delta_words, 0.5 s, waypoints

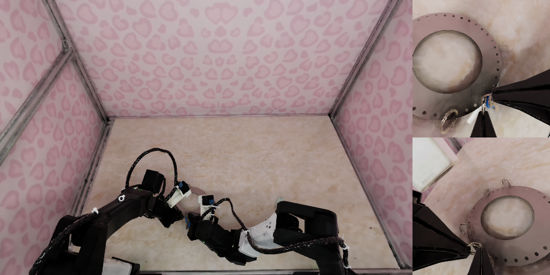R -67 832 334, -58 43 69, 79 50 35, 2. L -106 836 333, 54 83 8, 61 -32 -72, 2. Camera 879, -1 77 64, 100 1 0

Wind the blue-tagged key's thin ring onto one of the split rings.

R right 12 down 13 away 10 tipnear 3 cw 3 tipright 1 close 2 L right 5 down 5 away 8 tipaway 6 ccw 2 tipright 7 close 1
